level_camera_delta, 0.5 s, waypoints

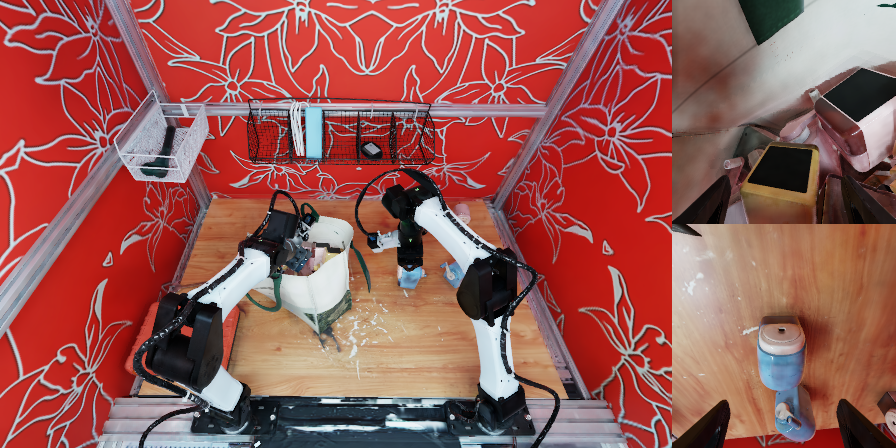R 216 743 519, 15 99 4, 11 -6 99, 76. L -122 734 541, 9 77 63, 80 32 -51, 78. Camera 880, 0 76 65, 100 0 0

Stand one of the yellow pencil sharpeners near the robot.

R500500500500500500501 L499509498499501500499
